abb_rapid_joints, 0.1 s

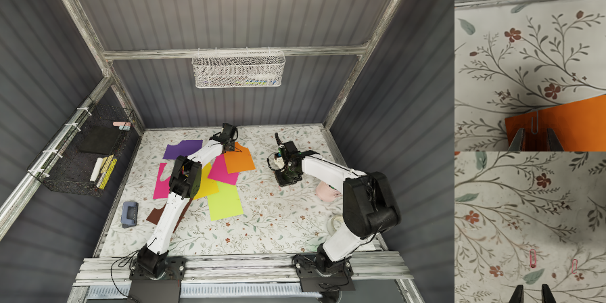R joints 14 98 63 -44 0 1, 326 -215 62, 18 5 -98, 25 -97 -1, 17. L joints -27 153 131 -30 -17 -19, 599 47 19, 65 -2 -76, -5 -100 -2, 20. Camera -79 23 821, 62 2 -79, -1 -100 -3
T_ROB_R: MoveAbsJ [14.4,97.8,62.7,-43.8,0.4,1.2], vmax, fine, tool0;
T_ROB_R: g_MoveTo 17.2;
T_ROB_L: MoveAbsJ [-27.1,153.3,130.5,-29.7,-16.7,-19.2], vmax, fine, tool0;
T_ROB_L: g_MoveTo 19.7;

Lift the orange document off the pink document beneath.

T_ROB_R: g_MoveTo 17.0;
T_ROB_L: MoveAbsJ [-26.8,153.2,129.2,-27.1,-15.7,-18.3], vmax, fine, tool0;
T_ROB_L: g_MoveTo 18.7;
